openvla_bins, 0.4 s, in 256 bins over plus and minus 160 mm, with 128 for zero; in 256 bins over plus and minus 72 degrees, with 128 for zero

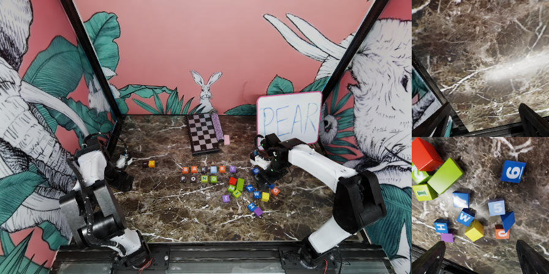R 257 191 852, -10 63 77, 80 -41 44, 92. L -353 196 819, 1 58 82, 94 27 -20, 92. Camera 863, 2 -64 -77

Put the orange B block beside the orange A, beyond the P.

158 132 119 127 138 133 255 128 128 128 128 128 128 255
